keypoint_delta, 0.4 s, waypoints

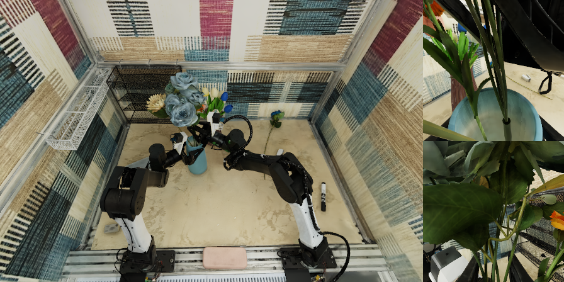R -81 586 547, -88 -33 33, 30 14 95, 32. L -71 695 536, 81 0 58, 58 -2 -81, 77. Camera 884, 0 78 62, 100 0 0

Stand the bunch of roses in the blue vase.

R508527498510504532491496471 L501499499474503535522502466
